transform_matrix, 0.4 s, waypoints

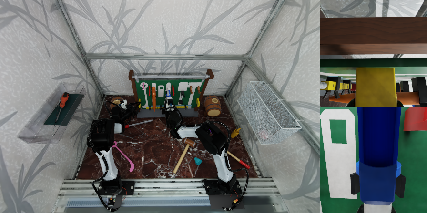R 489 1 214, 99 7 16, 7 -100 1, 22. L 487 204 168, 72 -69 0, 0 0 100, 36. Camera -116 67 883, 64 -1 -77, -1 -100 1
right matrix: -0.158 0.067 0.985 0.489 -0.003 -0.998 0.068 0.001 0.988 0.008 0.157 0.214; gripper: 0.022
left matrix: 0.690 -0.004 0.724 0.487 0.724 0.002 -0.690 0.204 0.001 1.000 0.005 0.168; gripper: 0.036

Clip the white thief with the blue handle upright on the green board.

right matrix: -0.106 0.045 0.993 0.515 0.030 -0.998 0.049 -0.007 0.994 0.035 0.105 0.194; gripper: 0.017
left matrix: 0.716 0.005 0.698 0.477 0.698 0.004 -0.716 0.196 -0.006 1.000 0.000 0.166; gripper: 0.000
